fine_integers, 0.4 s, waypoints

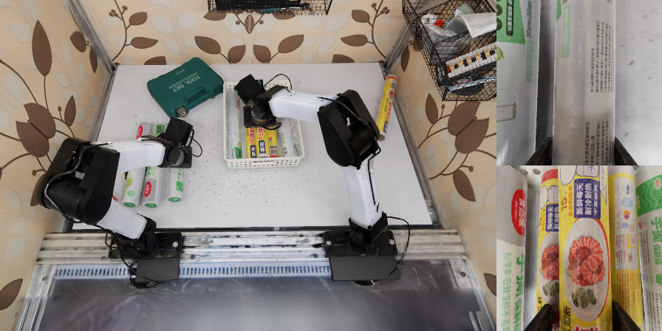R 416 -26 56, 48 2 -87, 3 -100 -1, 50. L 285 244 29, 45 13 -88, 3 -99 -13, 47. Camera -194 17 839, 48 -1 -88, -1 -100 0
41635,-2552,5592,-30285,-435,-7823,5014,28454,24352,2870,-29233,-53,-7007,4746

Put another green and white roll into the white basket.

39878,-2957,6560,-30506,-450,-7367,4850,28579,24348,2873,-29201,-18,-7066,3515
